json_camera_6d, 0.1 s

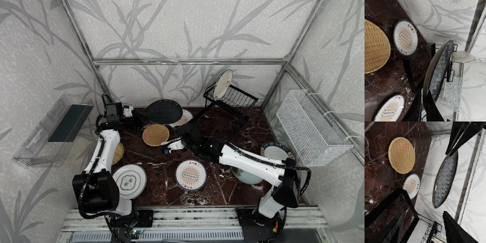R -19 56 746, -43 -25 87, -27 -88 -39, 61. L -175 -14 810, 63 -19 75, 40 -76 -52, 6. Camera 883, 0 -64 -77
{"right": {"position": [-0.019, 0.056, 0.746], "rotation": [-0.859, 0.403, -0.315, -0.269, -0.881, -0.390], "gripper": 0.061}, "left": {"position": [-0.175, -0.014, 0.810], "rotation": [-0.665, -0.627, 0.406, 0.396, -0.757, -0.520], "gripper": 0.006}}

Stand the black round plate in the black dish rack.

{"right": {"position": [-0.023, 0.043, 0.748], "rotation": [-0.859, 0.397, -0.322, -0.252, -0.877, -0.409], "gripper": 0.062}, "left": {"position": [-0.166, 0.003, 0.812], "rotation": [-0.645, -0.605, 0.466, 0.400, -0.787, -0.469], "gripper": 0.000}}
